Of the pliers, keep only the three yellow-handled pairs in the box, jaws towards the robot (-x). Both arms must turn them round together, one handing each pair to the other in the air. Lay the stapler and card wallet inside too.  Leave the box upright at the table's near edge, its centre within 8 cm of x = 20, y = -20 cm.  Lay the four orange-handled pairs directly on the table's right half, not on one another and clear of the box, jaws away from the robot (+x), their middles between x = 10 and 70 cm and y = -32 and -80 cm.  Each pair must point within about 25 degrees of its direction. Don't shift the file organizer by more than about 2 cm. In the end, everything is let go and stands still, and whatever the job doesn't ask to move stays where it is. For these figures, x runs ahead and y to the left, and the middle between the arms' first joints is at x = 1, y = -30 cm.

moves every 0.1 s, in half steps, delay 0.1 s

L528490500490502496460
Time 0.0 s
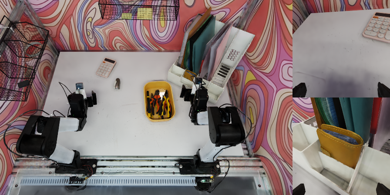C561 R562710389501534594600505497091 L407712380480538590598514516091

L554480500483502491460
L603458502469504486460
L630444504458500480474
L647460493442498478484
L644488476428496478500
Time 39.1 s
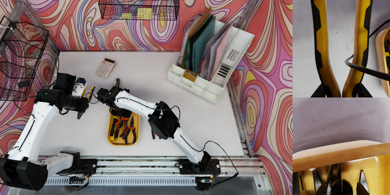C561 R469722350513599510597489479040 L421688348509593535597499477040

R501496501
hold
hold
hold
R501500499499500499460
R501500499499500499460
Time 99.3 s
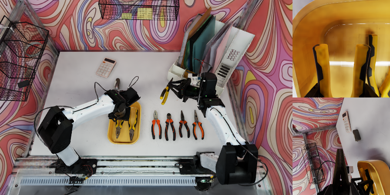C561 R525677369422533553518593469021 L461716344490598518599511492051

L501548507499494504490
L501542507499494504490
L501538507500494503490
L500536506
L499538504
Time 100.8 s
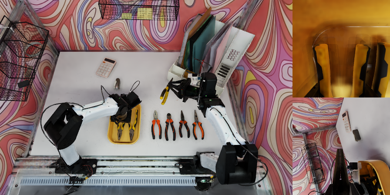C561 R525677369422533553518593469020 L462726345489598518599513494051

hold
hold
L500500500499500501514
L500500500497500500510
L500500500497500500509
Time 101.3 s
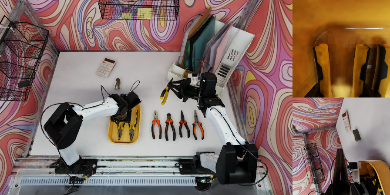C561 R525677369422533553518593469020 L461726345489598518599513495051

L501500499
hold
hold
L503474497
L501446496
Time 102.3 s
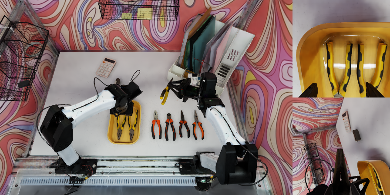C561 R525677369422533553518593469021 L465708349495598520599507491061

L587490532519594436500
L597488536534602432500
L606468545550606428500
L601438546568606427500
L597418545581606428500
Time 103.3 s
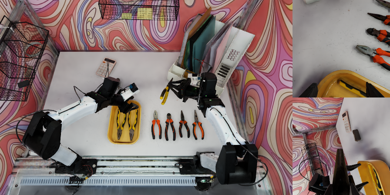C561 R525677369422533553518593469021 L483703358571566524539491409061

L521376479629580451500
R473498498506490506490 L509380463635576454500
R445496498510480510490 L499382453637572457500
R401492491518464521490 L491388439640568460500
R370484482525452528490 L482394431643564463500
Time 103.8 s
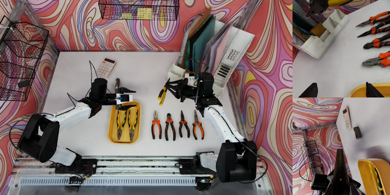C561 R519678369418531549518594471021 L483689356594529518501551414061

R356474468532444536490 L477406422640558466500
R352462458536440540490 L471414416639554467500
R382454457537450537490 L474428422619546473500
R407450457532458533490 L476440428602540478500
R452450471527476524490 L485454445571528484500
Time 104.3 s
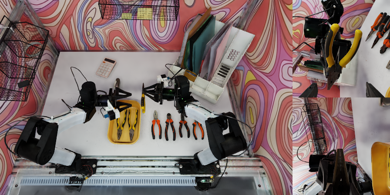C561 R491681362403512519509598484021 L478679348600505502496595468061

R480456486520488517490 L490468456548520489500
R497466497514496511490 L495478466530514493500
R501476501510498507490 L495484472520510494500
R503486503507500504490 L495486475516508496500
R503490503 L495486477514508494500
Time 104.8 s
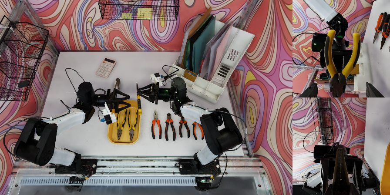C561 R486676359401503511502600494021 L477675344600501495499599488061

R501492504 L496488482510506496500
R501496504 L497494489506504497500
R501498504 L499498496
R501500504
hold
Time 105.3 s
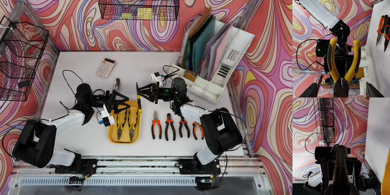C561 R486675359401501511501600495021 L477674341600499491501600495061

hold
hold
hold
L520504503503502503514
L537506506508506503514
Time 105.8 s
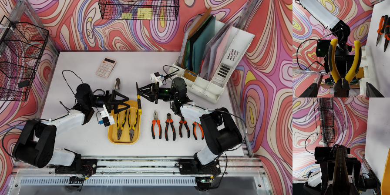C561 R486675359401501511501600495021 L477674341600499491501600494064

L554506506511506503508
L564506508511506503500
L559506509508502503500
L555504510506498503500
L538502513504496501500
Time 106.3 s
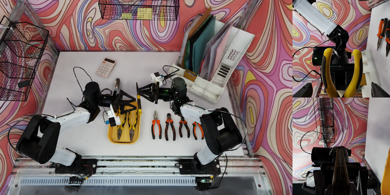C561 R486675359401501511501600495021 L485674340599501485499600499075

L524504513
L514504514
L511502511
L511500509
L511500509
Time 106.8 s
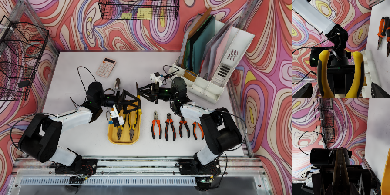C561 R486675359401501511501600495021 L488675341599501487499600499075

L510500507
L507500504
hold
hold
L501500499500500500460
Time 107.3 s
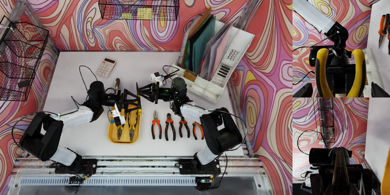C561 R486675359401501511501600495021 L489675342599501488499600500075

L500500500500500500460
L500502500500500500460
L500500500500500500460
L500500500500500500460
hold
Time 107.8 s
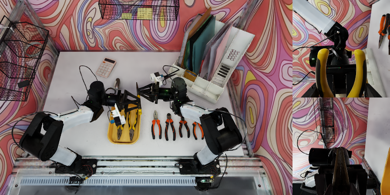C561 R486675359401501511501600496021 L489675342599501488499600501057

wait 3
R500498500499500499540
R500498500499500499540
R501500499499500499540
R501508496496500499533 L500494497
R503510494496500499527 L500490497
R503508494497500500512 L500492497
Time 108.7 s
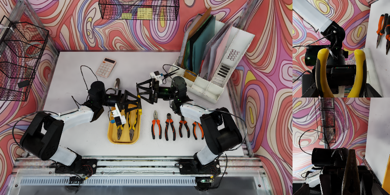C561 R486674360401501511500600496085 L489676342599502488497600498057

R503508494 L499492499
R503508494 L499492499
R501506496 L499492499
R528502495 L473494501499496499490
R552498493 L446496505493492499490
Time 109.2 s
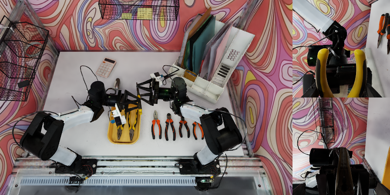C561 R486675359401502511501600494090 L489676342599502488498600500057

R592498502506508497500 L436502504467470498490
R613492509513512496500 L439504504446448497490
R589504553527540485500 L450506504426430497490
R552524592536562473500 L456504518415416494490
R532546620540582461500 L455512531405408495490
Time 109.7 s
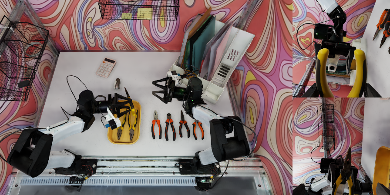C561 R504675364403502523502600498090 L480676341600502508500598481057

R540554640543596449500 L447530538395402496490
R564560642541602437500 L440552542390396499490
R584564639537606427500 L435568542384394502490
R604562622532604415500 L435572542385392503490
R617554607528602408500 L433562541391388503490
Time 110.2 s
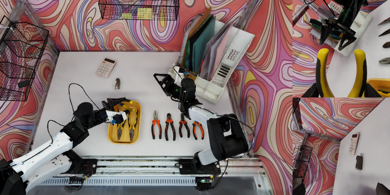C561 R511684383430516569533594512090 L475675341584516552523575439057

R628554582518598401500 L439562532397386504490
R637554562508594397500 L443568525398386505490
R638548535498590393500 L449578517398386505490
R638540515491588391500 L452576508401386505490
R629528494485584394500 L456574498404388505490
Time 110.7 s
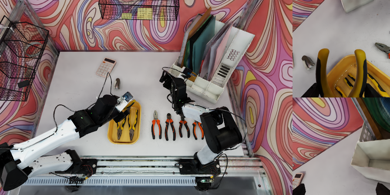C561 R531694397491530595579561489090 L472683347545560567563531429057

R620520480482580397500 L460572488404390505490
R601512474482566414500 L463572480408396506490
R582506475484554429500 L465574470408400506490
R554498483489536452500 L465584467428424507490
R528492492495524472500 L469590463448446507490
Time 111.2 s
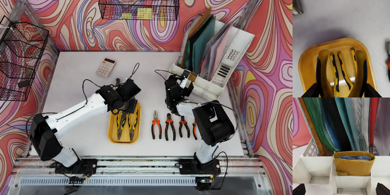C561 R551699393548526583585507448090 L473696351509593536597500476057

R513490499499514484500 L471566462466470508490
R503492503500508492500 L475540469477482508490
R499496504499506493500 L476524479486488508490
R497498506500504494500 L473520481487492510490
R497500506 L473520481489494511490
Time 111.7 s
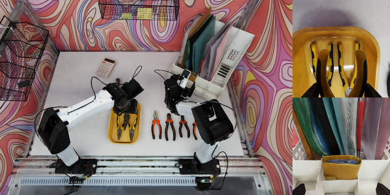C561 R554698392556523580582500443090 L472703349505597524600497491057

R499504501 L473520481489496511490
L473518484489496511490
L480514489491496508490
L486508494494498506490
L493502496
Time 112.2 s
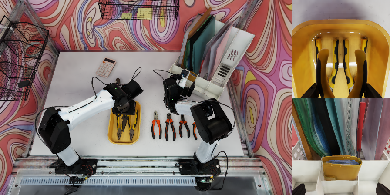C561 R553698393557522579581497442090 L470705347501598519600500494057

hold
hold
hold
hold
R507510513500504500500 L503528503
R514520523500506500500 L504554504503500500490
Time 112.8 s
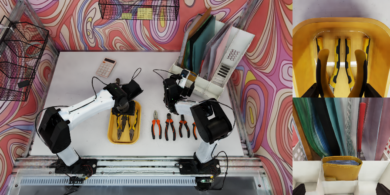C561 R553698393557522579581498441090 L469706346500598518600501494057

R520524528500508500500 L503570506
R522522523501508501500 L510562513506500497490
R521510516501508501500 L515536518509500494490
R524502519503506503500 L517522520510500493490
R524498521 L514516517509500494490
